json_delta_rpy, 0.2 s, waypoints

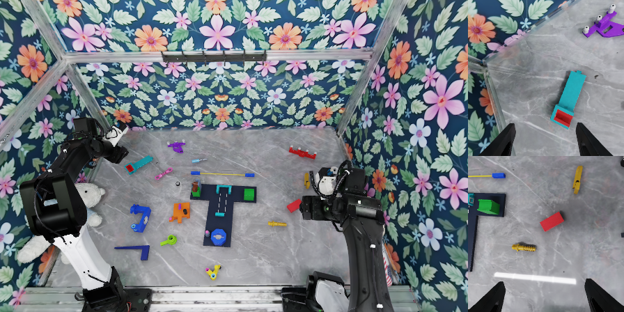R 226 -309 185, 46 17 -87, 5 -98 -17, 82. L 510 400 142, 63 -8 -77, -44 -86 -27, 63. Camera -119 -67 883, 62 1 -78, 0 -100 -1

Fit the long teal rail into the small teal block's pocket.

{"right": {"position": {"x": -7.2, "y": 2.0, "z": -2.7}, "rotation": {"roll": 2.1, "pitch": 1.1, "yaw": -2.5}}, "left": {"position": {"x": -13.0, "y": 7.2, "z": -27.6}, "rotation": {"roll": -4.1, "pitch": 10.2, "yaw": -12.8}}}
